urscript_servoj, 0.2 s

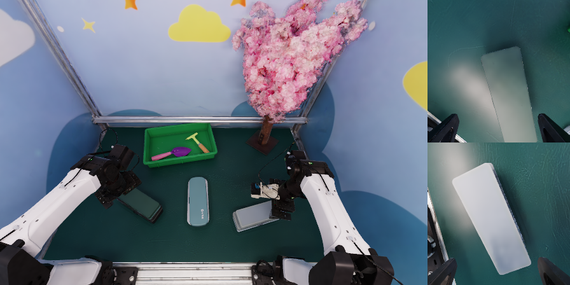R joints -3 75 66 -80 -14 -87, 208 -281 149, 2 25 -97, 99 -15 -2, 91. L joints -14 80 68 -71 -13 -60, 255 277 145, 18 19 -97, 72 -69 0, 91. Camera -58 -57 808, 65 -2 -76, -1 -100 1
servoj([-0.0535, 1.3111, 1.1506, -1.4019, -0.2437, -1.5158]) # right
rq_move(3) # right
servoj([-0.2449, 1.3973, 1.1912, -1.2339, -0.2258, -1.0466]) # left
rq_move(2) # left

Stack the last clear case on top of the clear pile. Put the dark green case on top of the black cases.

servoj([-0.1749, 1.3099, 1.1892, -1.3813, -0.2455, -1.3886]) # right
rq_move(0) # right
servoj([-0.1143, 1.3277, 1.1502, -1.2017, -0.1805, -0.7373]) # left
rq_move(0) # left
